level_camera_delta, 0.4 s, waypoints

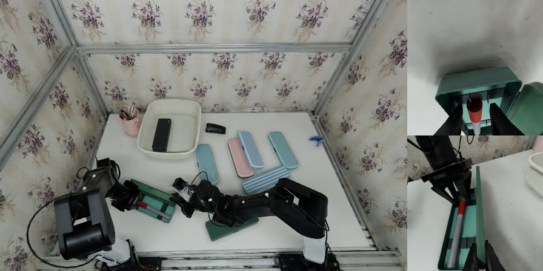R -108 792 363, -87 37 34, 38 5 92, 8. L -255 851 372, 35 93 12, 45 -28 85, 30. Camera 878, 0 77 64, 100 -1 0

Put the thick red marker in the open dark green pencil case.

R500501500500500499492 L501491500499500499501
